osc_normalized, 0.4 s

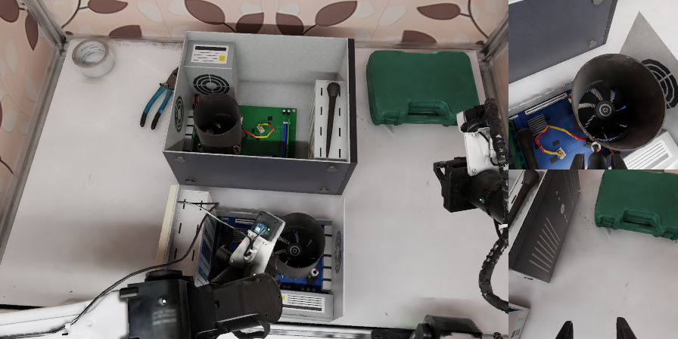R 267 -297 258, 68 12 -72, 17 -99 -1, 29. L 134 -3 198, 56 -44 -70, -54 -83 9, 17. Camera -3 1 857, 41 2 -91, 0 -100 -2

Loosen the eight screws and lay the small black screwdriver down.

[0.000, 0.000, 0.000, 0.000, 0.000, 0.000, 0.37, -0.019, 0.039, -0.010, -0.036, 0.068, 0.734, 1.00]
